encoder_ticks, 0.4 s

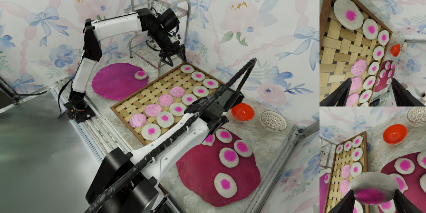R joints 3 73 57 -27 -13 22, 367 -248 194, 70 25 -67, -6 -91 -41, 68. L joints -23 125 131 -61 17 -53, 477 41 215, 35 -49 -80, 28 -76 59, 79. Camera -20 -375 672, 41 46 -79, 74 -67 0
2086,2876,2693,1745,1904,2297,68,1781,3471,3533,1349,2245,1450,79

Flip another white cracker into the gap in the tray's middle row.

2184,2817,2553,2165,1757,2602,54,1755,3376,3520,1226,2494,1156,80
